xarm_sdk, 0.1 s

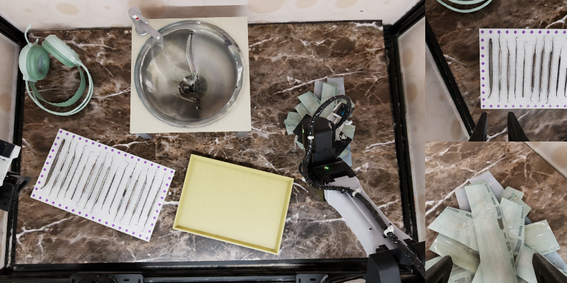R 435 -295 53, 61 -38 -69, -52 -85 1, 88. L 292 481 151, 30 -12 -95, -35 -94 1, 20. Camera 282 2 885, 13 1 -99, -1 -100 -2
right.set_servo_cartesian([435.1, -294.8, 53.1, 179.1, -46.0, -31.0])
right.set_gripper_position(796)
left.set_servo_cartesian([292.4, 481.1, 151.1, 179.5, -19.0, -20.0])
left.set_gripper_position(185)

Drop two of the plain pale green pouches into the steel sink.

right.set_servo_cartesian([436.2, -295.6, 42.0, 178.6, -47.4, -31.9])
right.set_gripper_position(785)
left.set_servo_cartesian([292.3, 481.1, 151.0, 179.4, -19.0, -20.0])
left.set_gripper_position(186)
